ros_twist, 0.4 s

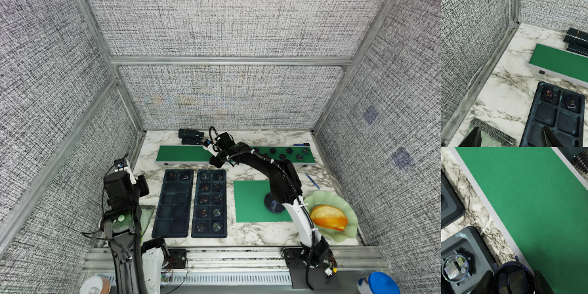R 454 101 71, 33 51 -79, 83 -56 -2, 36. L 220 393 267, 78 32 -54, 38 -93 0, 52. Camera -131 69 885, 64 -1 -77, -1 -100 1

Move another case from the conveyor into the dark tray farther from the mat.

right_twist: {linear: {x: -0.217, y: 0.198, z: -0.021}, angular: {x: -0.07, y: 0.06, z: -0.18}}
right_gripper: {position: 0.025}
left_twist: {linear: {x: 0.000, y: 0.000, z: 0.000}, angular: {x: 0.00, y: 0.00, z: 0.00}}
left_gripper: {position: 0.052}
